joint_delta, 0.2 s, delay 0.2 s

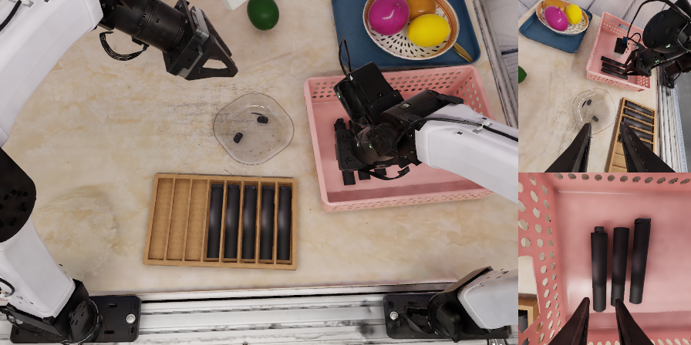R joints 30 90 52 -39 7 23, 278 -172 55, 26 -1 -97, 10 -99 3, 31. L joints -19 109 101 -63 45 40, 362 57 218, -1 -74 -67, -92 -27 30, 33. Camera -5 16 710, 36 -2 -93, -1 -100 1

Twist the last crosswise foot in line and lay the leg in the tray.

R496539474594491495499 L500500500500500500501
